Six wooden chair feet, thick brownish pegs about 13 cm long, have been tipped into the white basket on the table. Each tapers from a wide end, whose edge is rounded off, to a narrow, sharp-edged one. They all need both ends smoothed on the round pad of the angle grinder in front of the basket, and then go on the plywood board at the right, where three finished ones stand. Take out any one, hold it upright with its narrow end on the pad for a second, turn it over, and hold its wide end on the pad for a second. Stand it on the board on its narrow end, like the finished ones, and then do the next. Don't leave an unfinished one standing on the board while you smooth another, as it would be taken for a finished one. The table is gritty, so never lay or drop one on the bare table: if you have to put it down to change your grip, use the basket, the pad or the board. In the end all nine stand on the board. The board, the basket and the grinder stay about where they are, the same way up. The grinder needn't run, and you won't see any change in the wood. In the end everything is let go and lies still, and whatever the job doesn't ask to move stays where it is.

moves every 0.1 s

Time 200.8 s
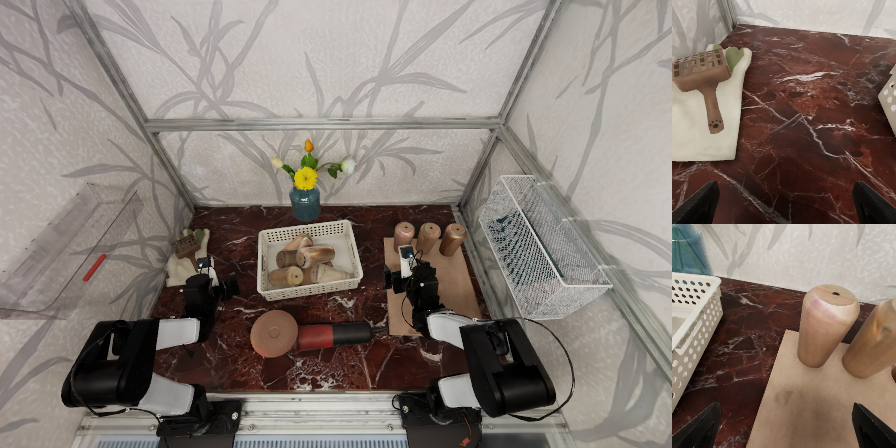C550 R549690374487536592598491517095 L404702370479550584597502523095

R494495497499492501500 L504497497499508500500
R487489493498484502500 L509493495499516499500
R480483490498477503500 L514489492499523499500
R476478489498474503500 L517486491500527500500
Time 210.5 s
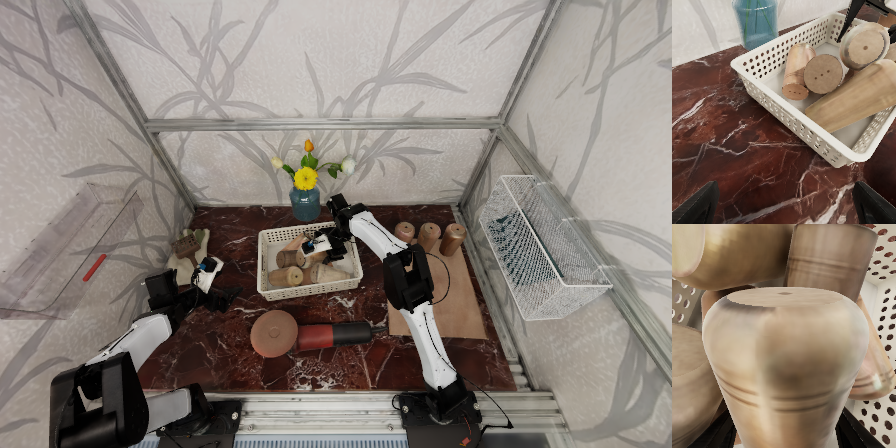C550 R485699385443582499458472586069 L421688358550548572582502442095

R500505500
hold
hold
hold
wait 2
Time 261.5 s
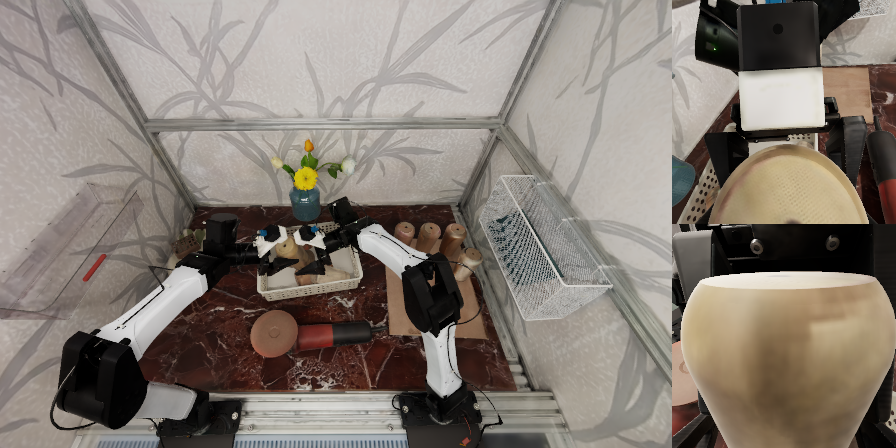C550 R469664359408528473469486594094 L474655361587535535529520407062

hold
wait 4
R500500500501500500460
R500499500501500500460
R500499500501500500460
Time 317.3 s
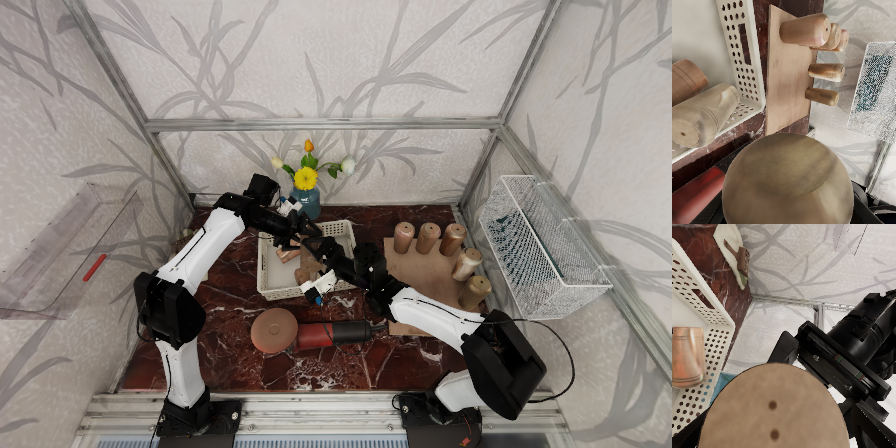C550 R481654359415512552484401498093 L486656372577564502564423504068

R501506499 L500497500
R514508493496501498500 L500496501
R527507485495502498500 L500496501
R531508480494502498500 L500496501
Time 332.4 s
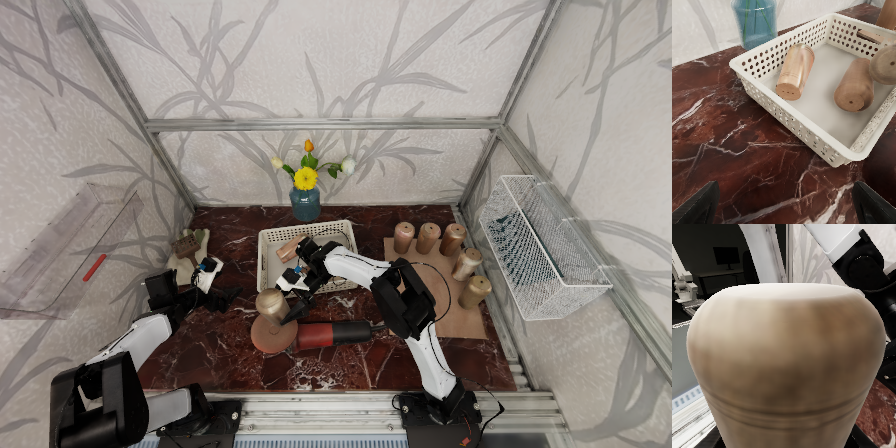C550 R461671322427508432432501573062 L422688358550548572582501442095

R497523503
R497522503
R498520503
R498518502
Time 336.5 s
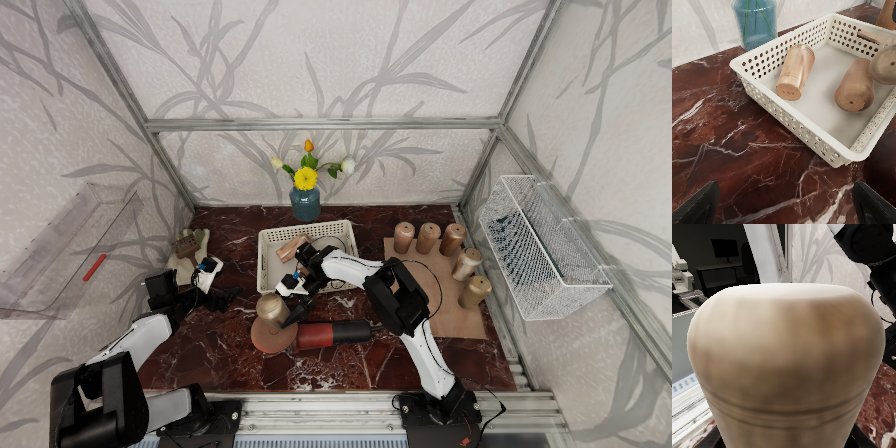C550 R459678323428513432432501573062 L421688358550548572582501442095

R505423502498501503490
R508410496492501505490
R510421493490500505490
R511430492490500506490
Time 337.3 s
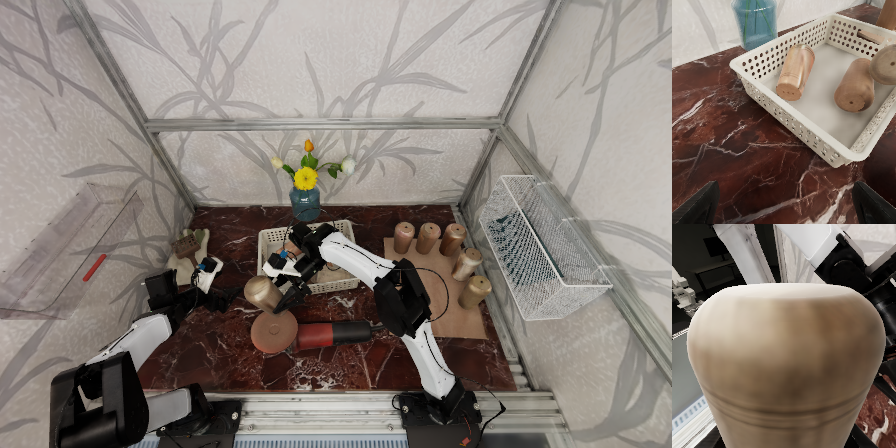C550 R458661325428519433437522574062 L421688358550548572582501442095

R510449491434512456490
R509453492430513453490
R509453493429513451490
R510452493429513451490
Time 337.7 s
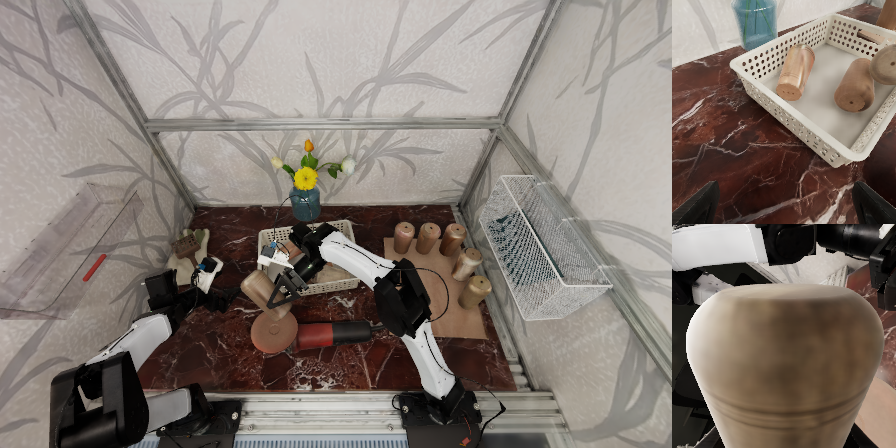C550 R457660326427519434478584549062 L421688358550548572582501442095

R510450493429513452490
R508452494429513452490
R508453494429514452490
R507453494429514451490
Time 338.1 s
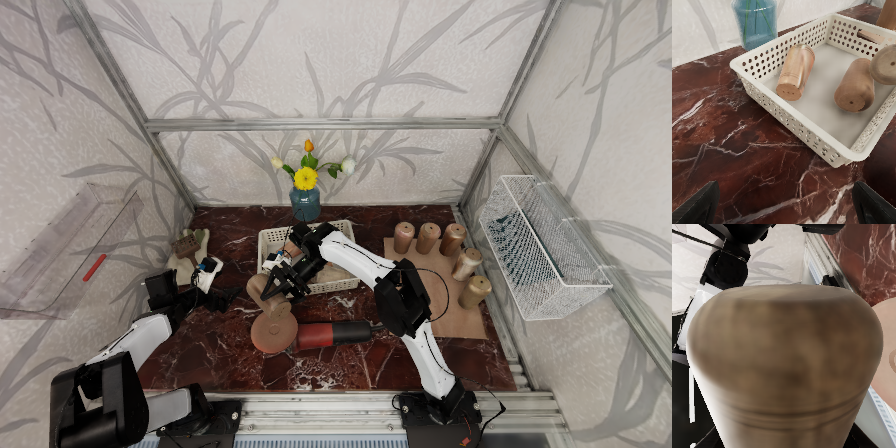C550 R456660327427521435534594492062 L421688358550548572582501442095

R508453494429514452490
R508450494430513452490
R509450493430513452490
R509449493437512459490
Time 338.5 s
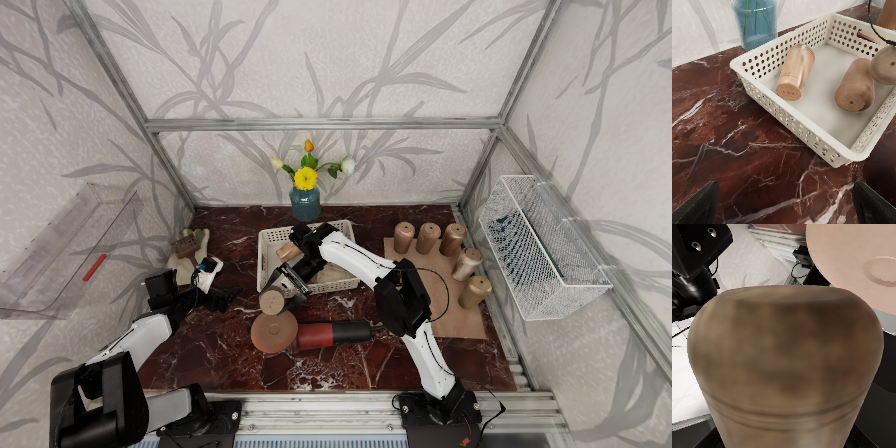C550 R456662328427522435567543440062 L421688358550548572582501442095

R508451494444510466490
R508461494460507481490
R508468493472504493490
R508473492481502501490
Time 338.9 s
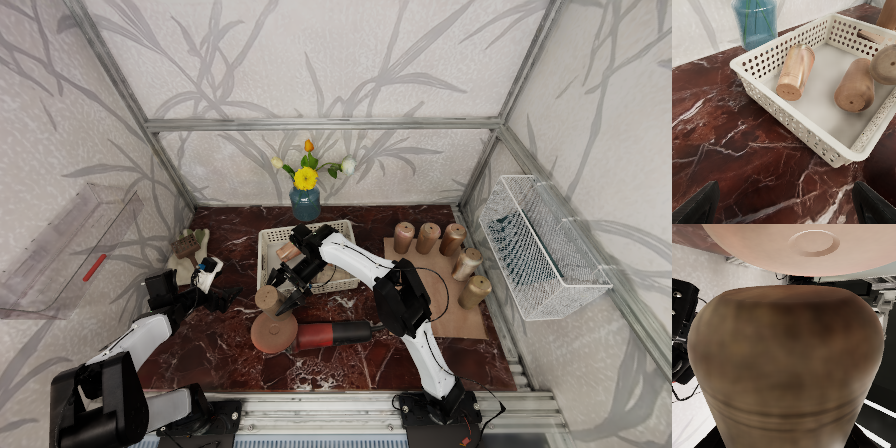C550 R456665328428523435568502426062 L421688358550548572582501442095

R507472493486501506490
R506468494490501509490
R506466494491500510490
R506464494491500510490
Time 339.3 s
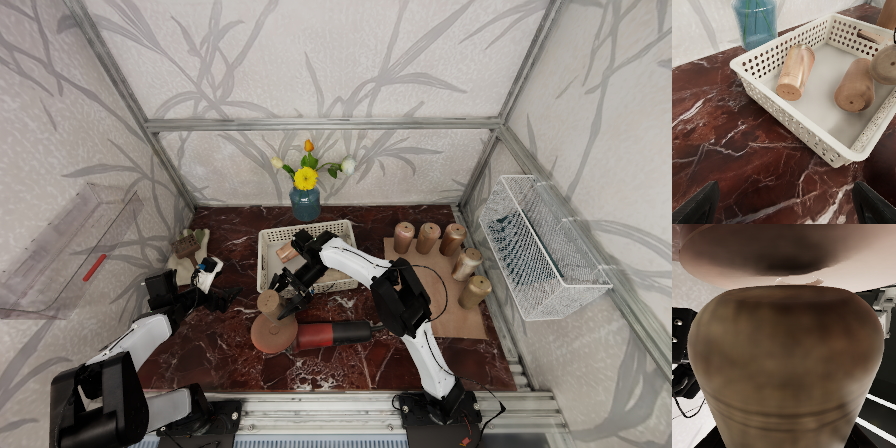C550 R456670327428523435567498426062 L421688358550548572582501442095

R505462494492500511490
R505465493491500510490
R506467493491500510490
R506462493491499510490
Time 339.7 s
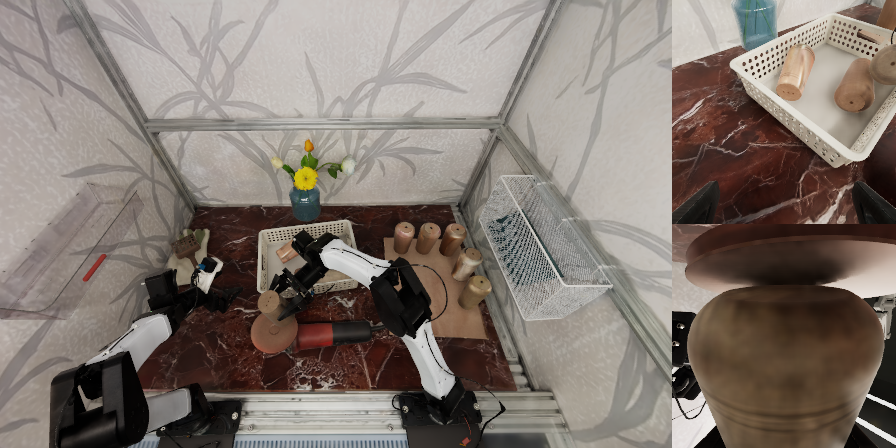C550 R456671328427522435567499425062 L421688358550548572582501442095

R506462493492499510490
R505462493491499509490
R505462494491500509490
R504462494490500508490
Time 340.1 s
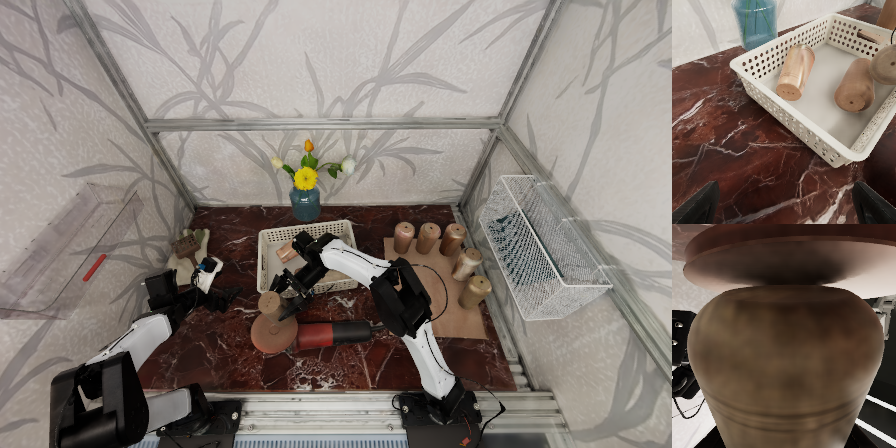C550 R456671327428522435567500426062 L421688358550548572582501442095

R505462494491500509490
R505462493491499509490
R504463494492499509490
R503467495492499509490
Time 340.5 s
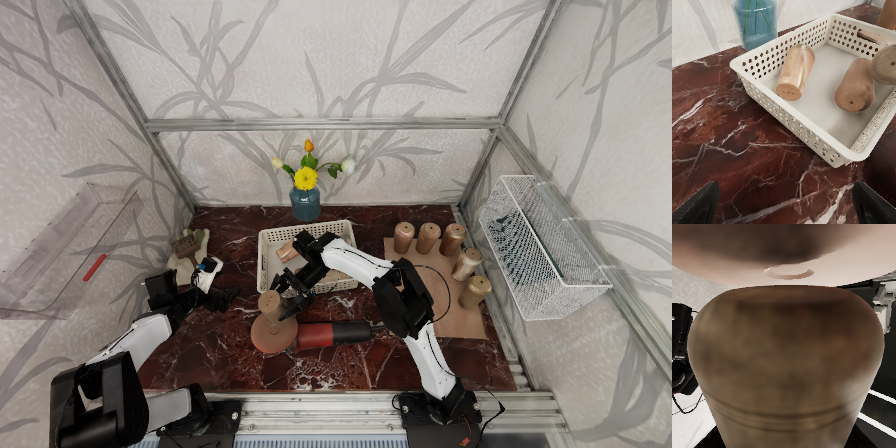C550 R457668326427520434567497426062 L421688358550548572582501442095

R501474498494500509490
R500481499496500508490
R500489500497500505490
R500498500497500502490
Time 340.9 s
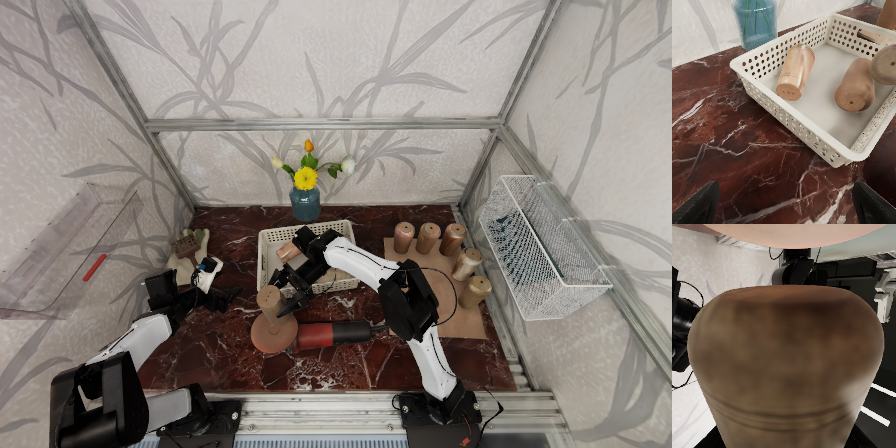C550 R457661325426512433567501426062 L421688358550548572582501442095

R500504501
R499506501
R499507500
R499506500
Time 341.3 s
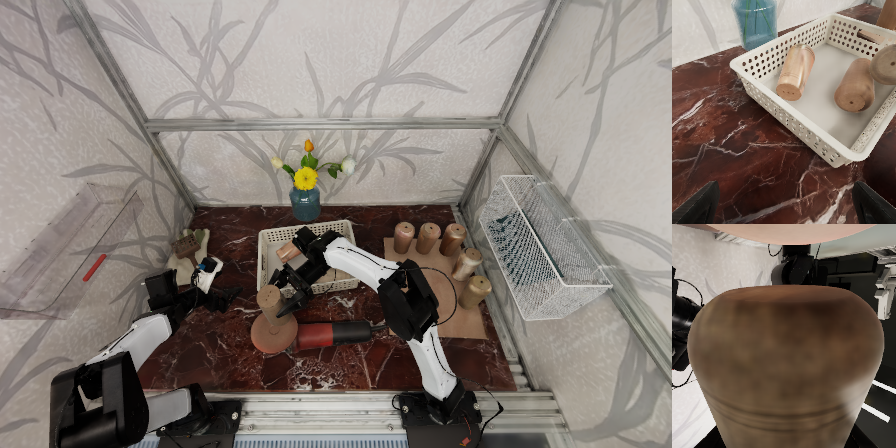C550 R457661325426511433567499426062 L421688358550548572582501442095

R500505501
R500502501
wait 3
R499510501
R499517501
R500518501
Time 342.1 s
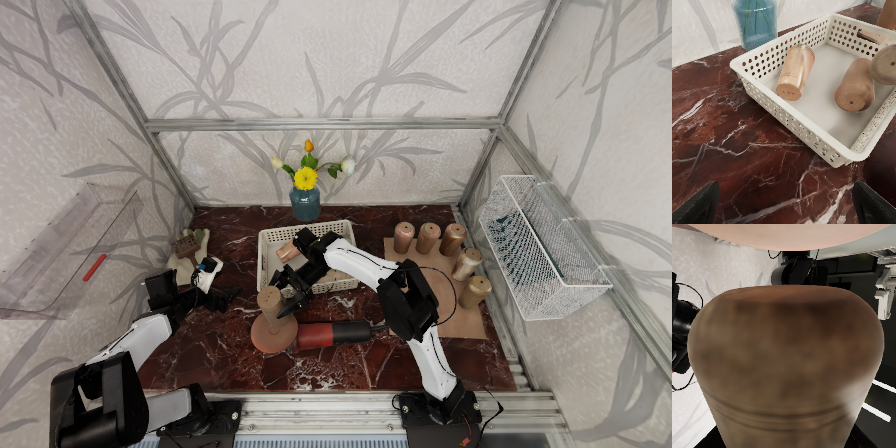C550 R457662325426511433567499426062 L421688358550548572582501442095

R500522500
R499522501
R499523501
R498521502
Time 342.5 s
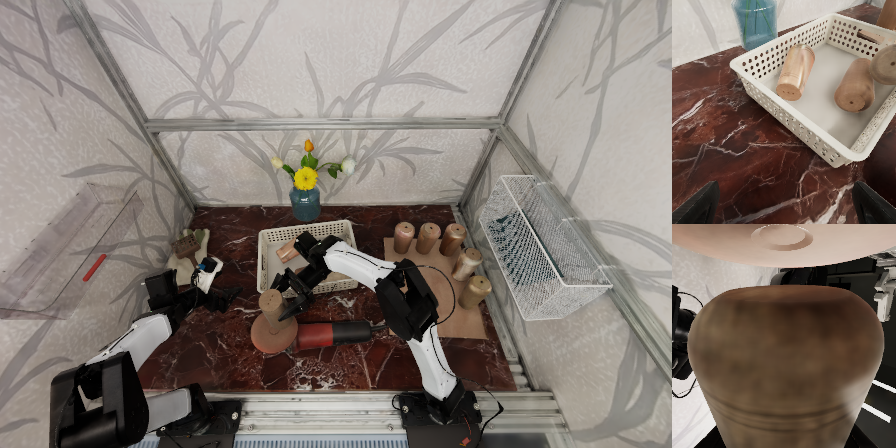C550 R458666325426511433567499426062 L421688358550548572582501442095

R499521502
R499521501
R499520501
R499520501
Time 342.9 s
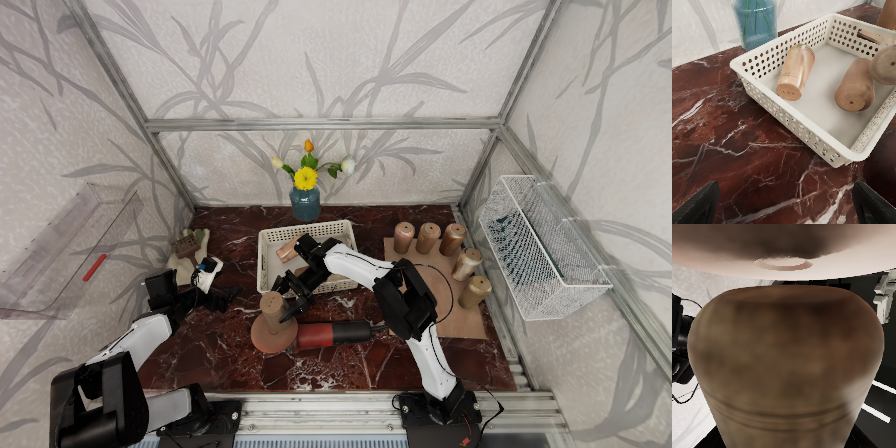C550 R458668325426511433567499426062 L421688358550548572582501442095

R499519501
R499517501
R499514501
R499512501
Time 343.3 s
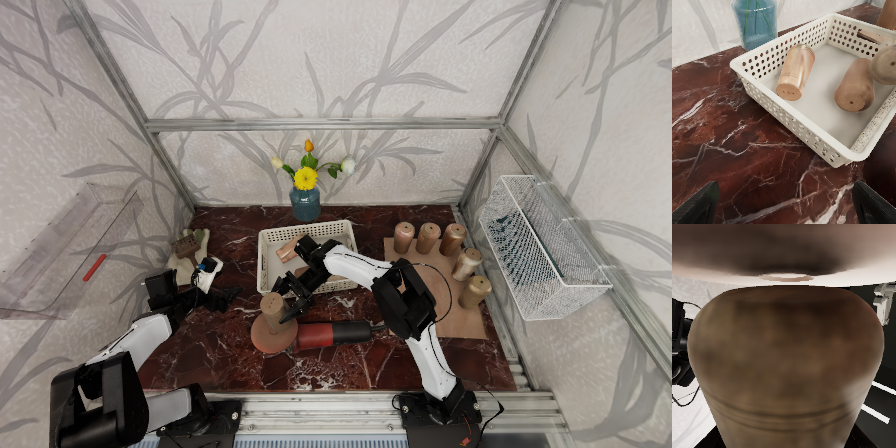C550 R457670325426511433567500426062 L421688358550548572582501442095

R500512501
R500512501
R500511500
R500507499
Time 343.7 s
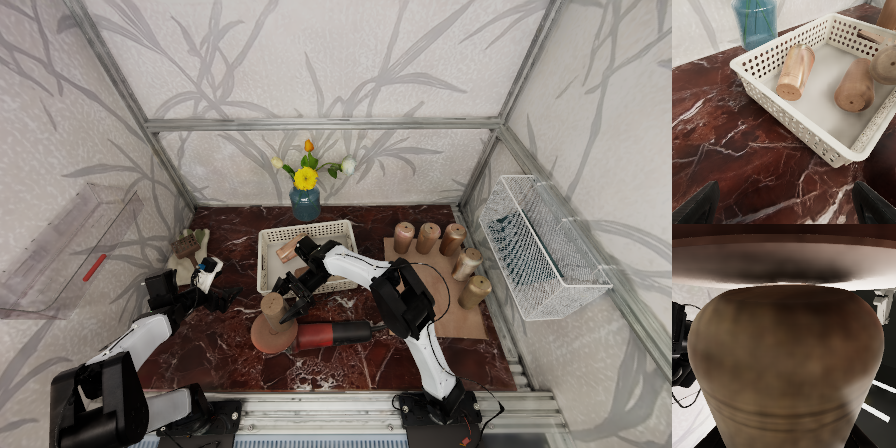C550 R457671325426510433567499426062 L421688358550548572582501442095

R500507500
R500507501
R500507501
R500507500
R500507500
R500507500
R500507501
R500507501
R500507500
R500506500
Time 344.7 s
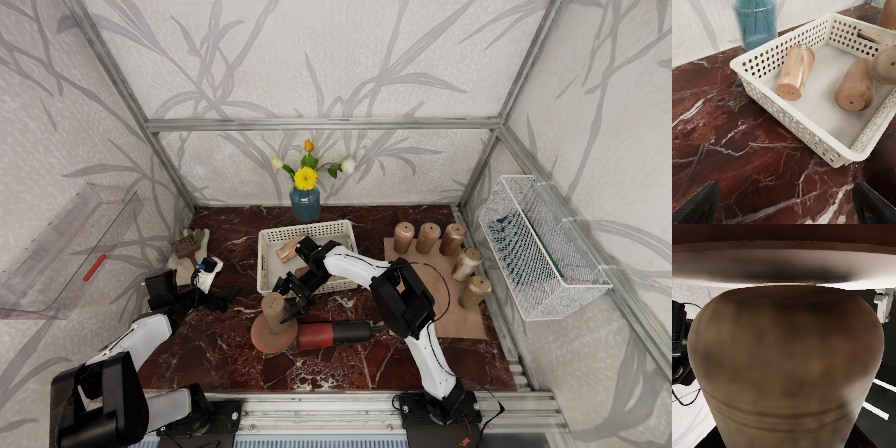C550 R458671325426509433567499426062 L421688358550548572582501442095

R500506500
R500506500
R500506500
R500505500
R500505500
R500505500
R500505500
R500505500
R500505500
R500505500
R500505500
R500505500
R500481500
R500457500
R500437500506500495490
R502419501509500495490
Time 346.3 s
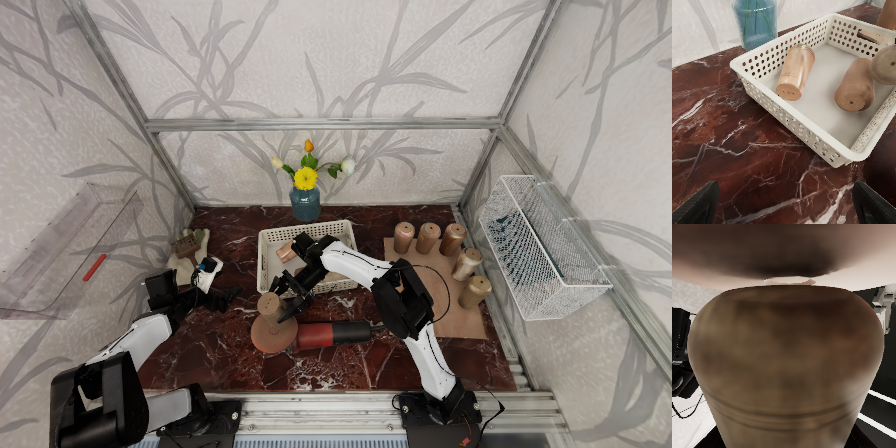C550 R456668326428523435567499426062 L421688358550548572582501442095

R504422499505500501490
R516421496505501501490
R527426496505503498490
R523429496504503502490
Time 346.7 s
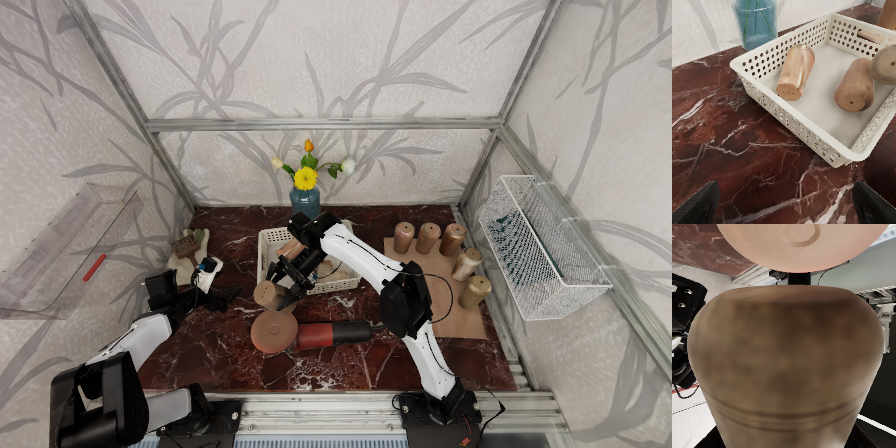C550 R459656330430540440566502425062 L421688358550548572582501442095

R530436501505506504490
R538450501505507502490
R537449500506507504490
R540447501511508505490
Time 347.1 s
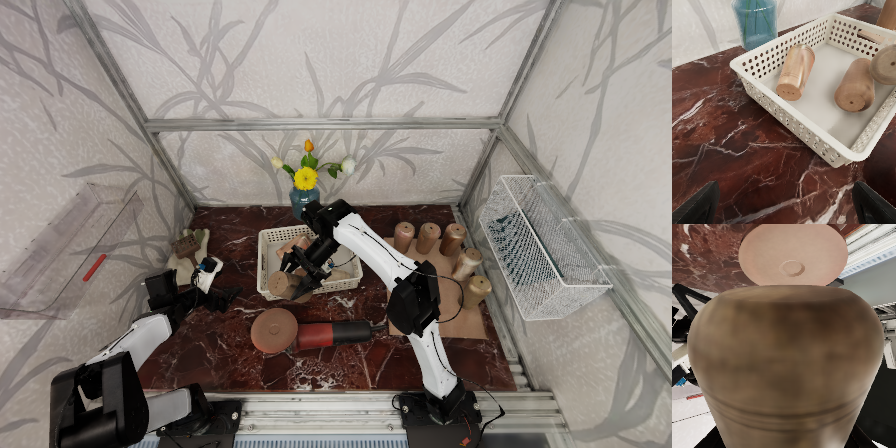C550 R468656335432553449560500420062 L421688358550548572582501442095

R541450499513508505490
R534454496511506505490
R533460500512506505490
R533467502514506503490
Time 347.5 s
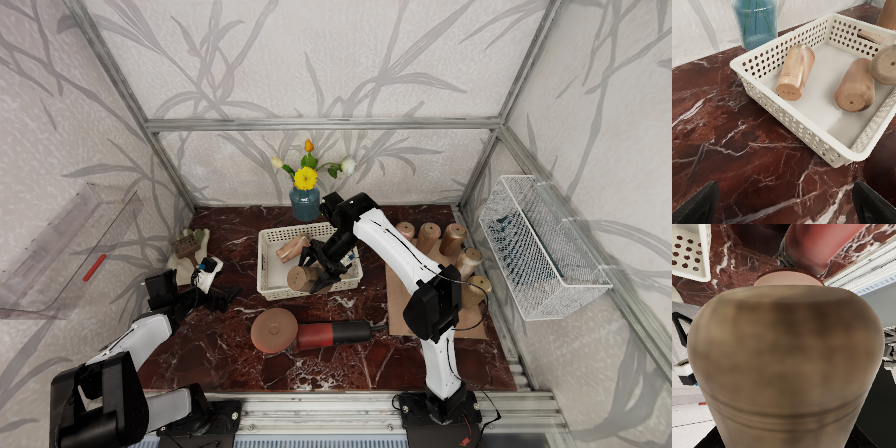C550 R481656339435565461555504416062 L421688358550548572582501442095

R529469499512505504490
R529468502514506503490
R529469504517505503490
R523469502515504504490
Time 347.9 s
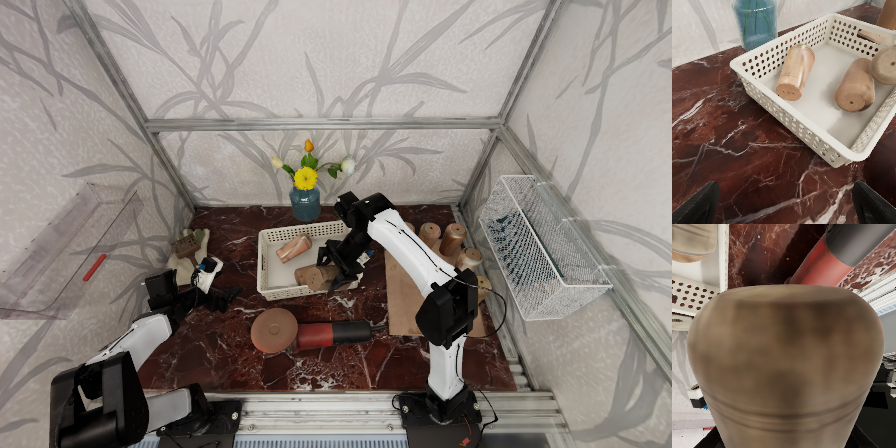C550 R492660343443577472551506414062 L421688358550548572582501442095

R525471505516505502490
R527474507517505501490
R521473504515504503490
R524474506516504501490
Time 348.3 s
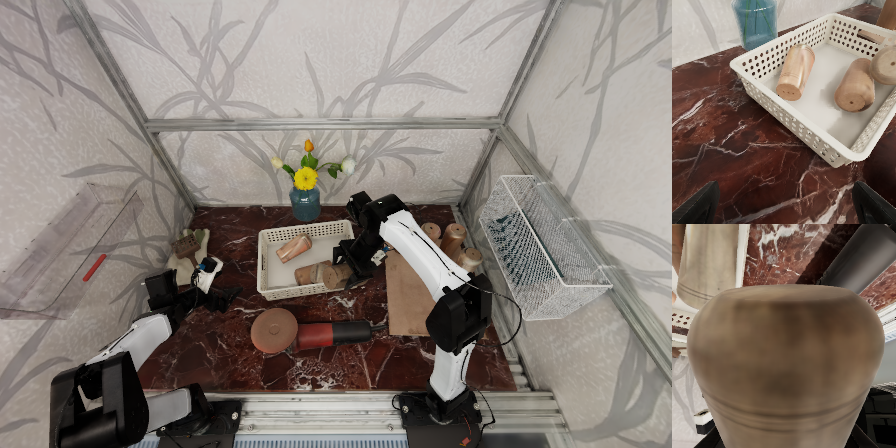C550 R503664347453586483548509413062 L421688358550548572582501442095

R525475509518504499490
R519474506516503501490
R522476508517503499490
R524478511518503497490
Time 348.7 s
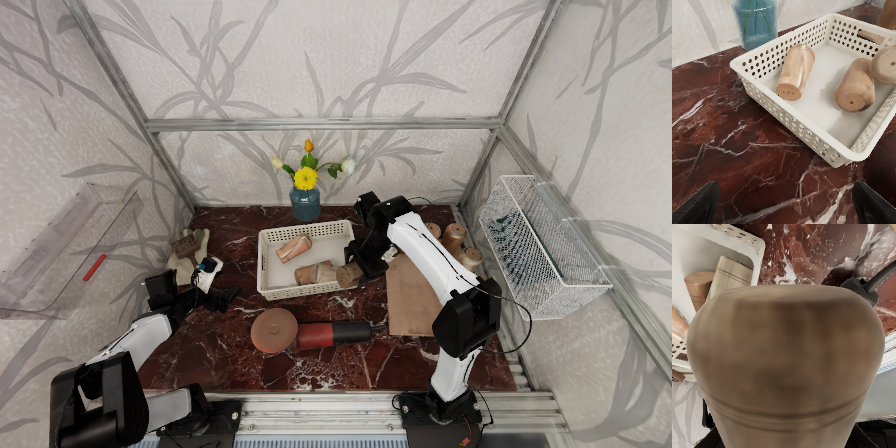C550 R512667351466594493547511413062 L421688358550548572582501442095

R518476508516502500490
R521477511517502498490
R523479513519502496490
R516477510517502499490
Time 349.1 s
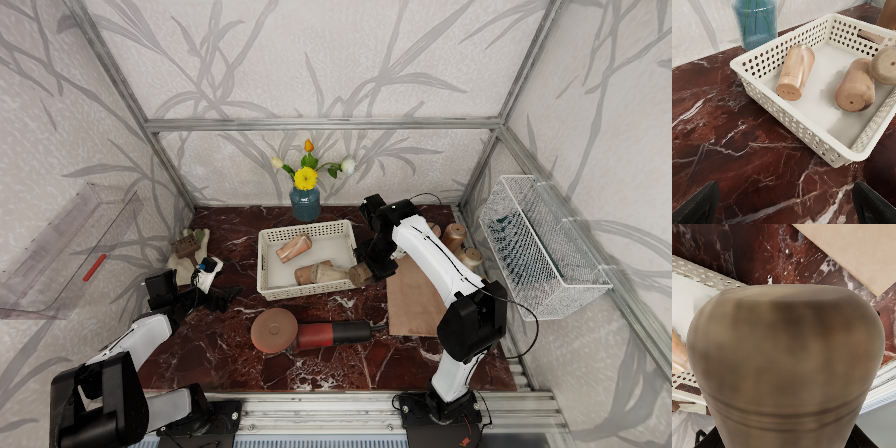C550 R522671354480598502548512413062 L421688358550548572582501442095

R520478512518502496490
R523479516520502494490
R529483519521502490490
R532485522522503488490
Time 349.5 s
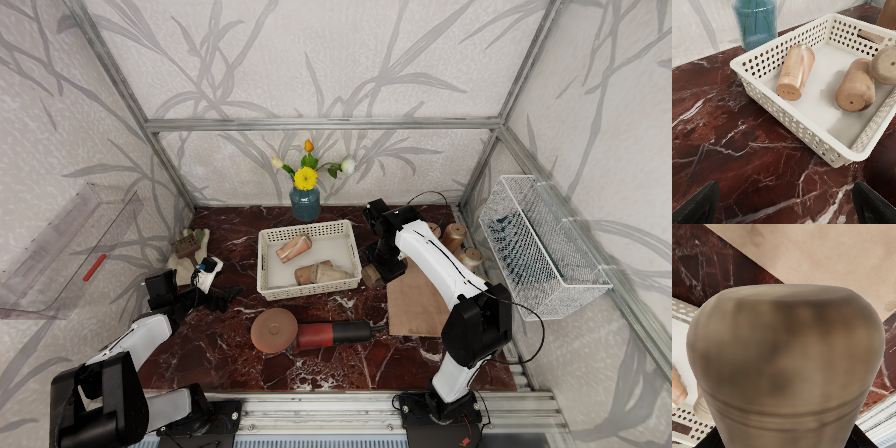C550 R532675357498599512550511414062 L421688358550548572582501442095

R532484524523503487490
R532483526523503486490
R532482527524503485490
R533481529524503485490
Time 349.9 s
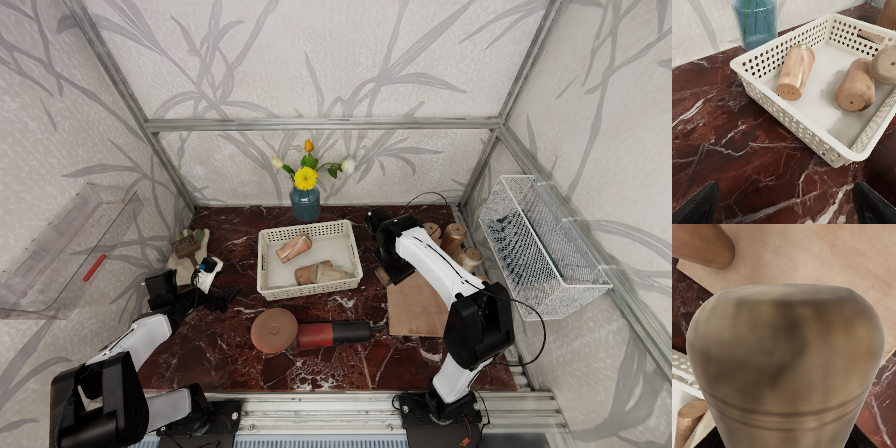C550 R543681362521595522552508415062 L421688358550548572582501442095

R533481528524503484490
R533480530524504483490
R532479530524504483490
R532479531524505482490
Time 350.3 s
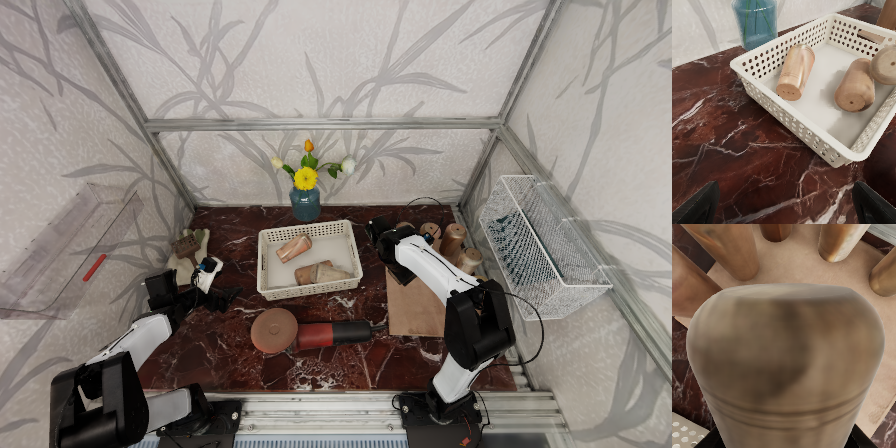C550 R554685367543584532553505415062 L421688358550548572582501442095

R532481531524506481490
R532483531523506480490
R531486531521507480490
R531487530521508479490
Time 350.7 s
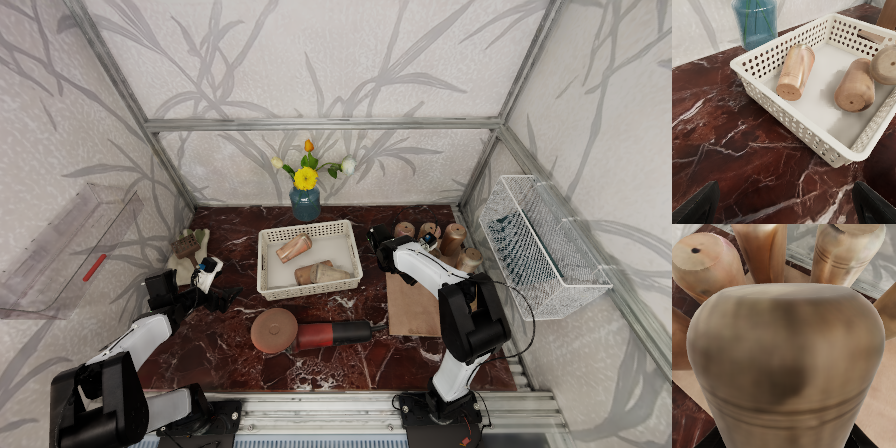C550 R565689372564567538551501414062 L421688358550548572582501442095

R531485530521509479490
R530483528521509479490
R530482528520510478490
R529481526520511478490
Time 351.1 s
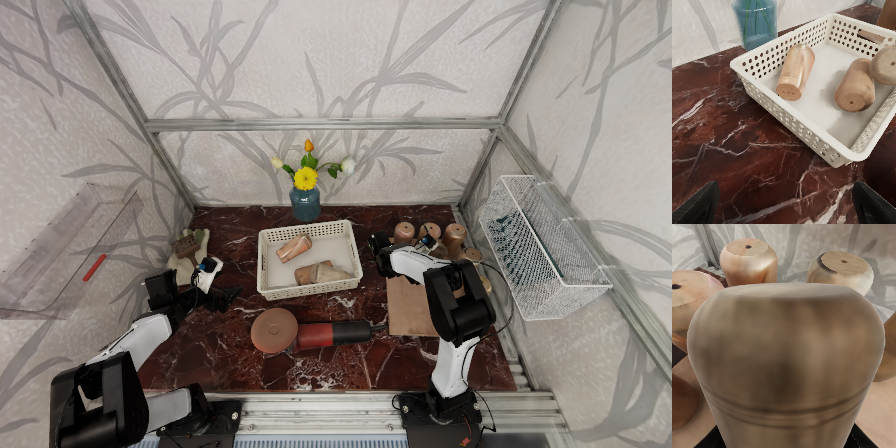C550 R574693377581546538545495411062 L421688358550548572582501442095

R520478521518508485490
R517477519518508487490
R515475518518508487490
R516478517517508487490
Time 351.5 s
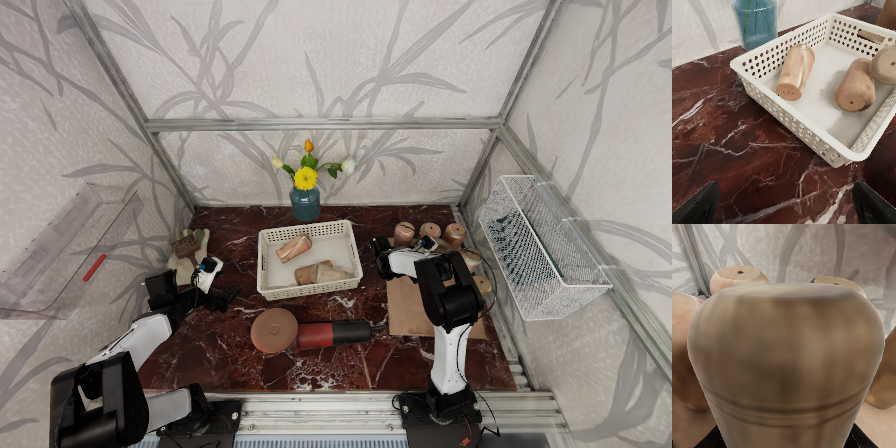C550 R580696379590528534538491408062 L421688358550548572582501442095

R512478516515506492490
R509475516516506494490
R507474515516505494490
R507478515514505494490
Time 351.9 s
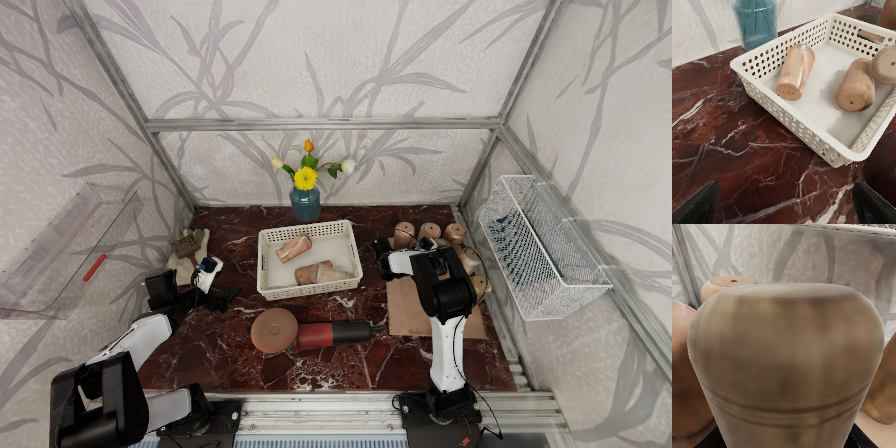C550 R583697381593518531533490406062 L421688358550548572582501442095

R508480513514505495490
R508479513514505495490
R507478514515505495490
R505477515514504497490
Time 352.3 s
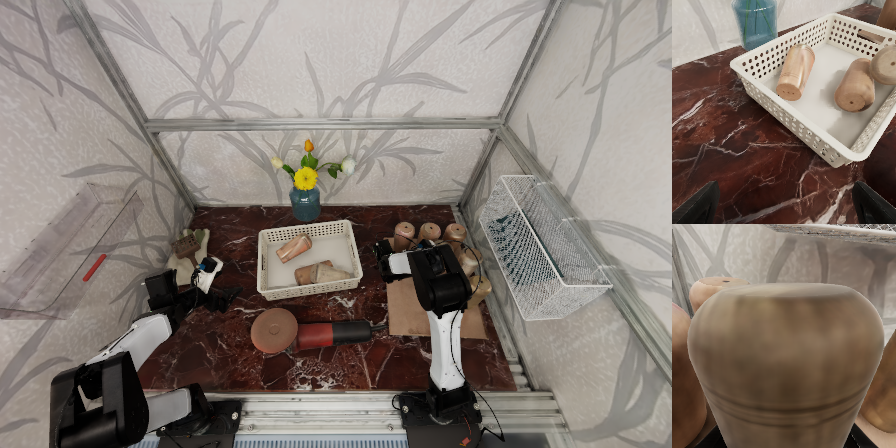C550 R586699381595511528529488405062 L421688358550548572582501442095

R503476514514503499490
R502475513513502501490
R501474512513502501490
R500475512512502502490
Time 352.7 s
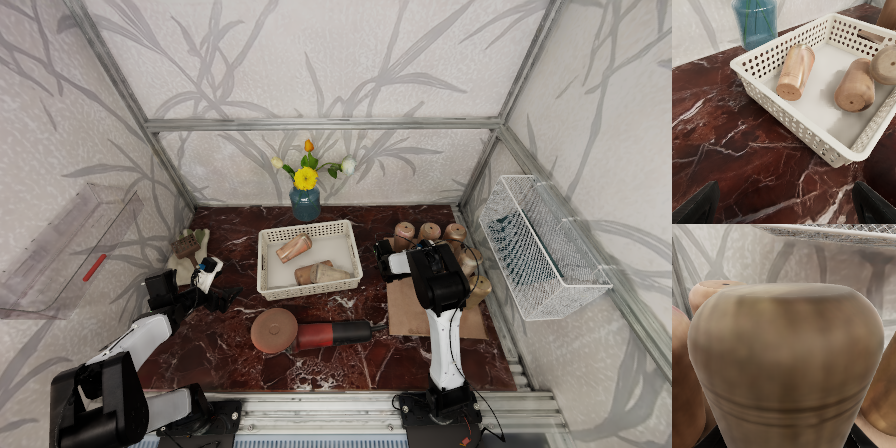C550 R586698381596509528528489405062 L421688358550548572582501442095

R501476511512502502490
R501477510512502502490
R501480507510501501490
R501484504507501501490
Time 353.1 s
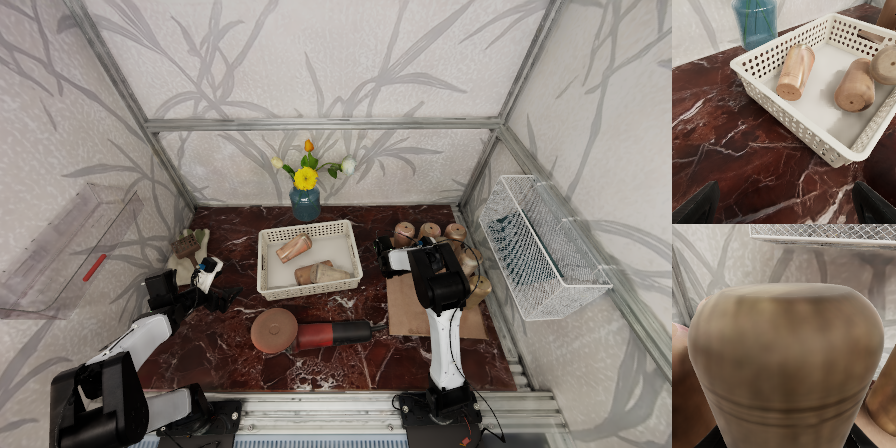C550 R587696384596508527527495404062 L421688358550548572582501442095

R500486503505500500490
R500486502505500500490
R500489502504500500490
R500494500
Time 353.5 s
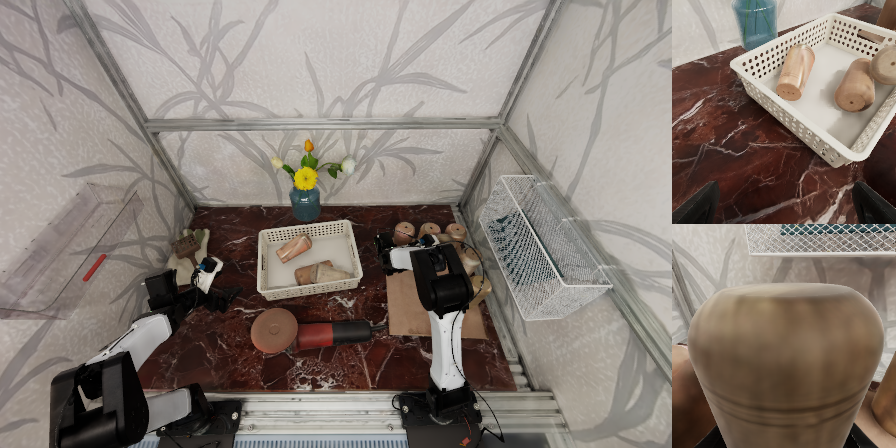C550 R586692385596508527527502404062 L421688358550548572582501442095

hold
R500503498
R501503498
R501503498
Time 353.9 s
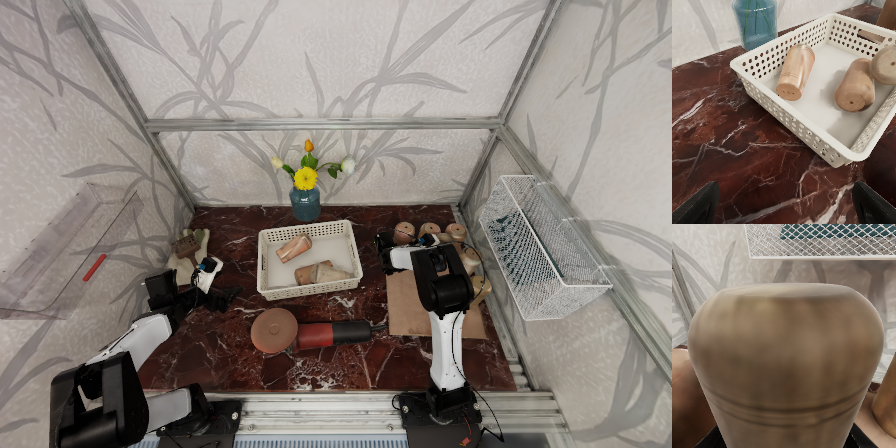C550 R586692385596508527527501404062 L421688358550548572582501442095

R501503498
R500502499
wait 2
R500511500
R500519500
